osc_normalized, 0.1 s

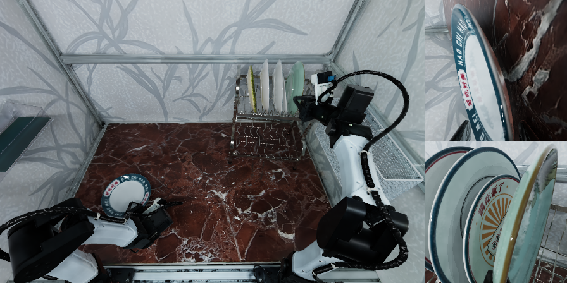R 487 -355 380, 88 43 -22, 42 -90 -8, 6. L 238 255 27, 72 53 -46, -37 -26 -89, 40. Camera -49 -59 799, 64 0 -77, 0 -100 0

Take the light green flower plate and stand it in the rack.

[0.001, -0.001, -0.014, 0.004, 0.011, -0.001, 0.15, 0.001, 0.001, 0.006, 0.010, -0.011, 0.001, 1.00]
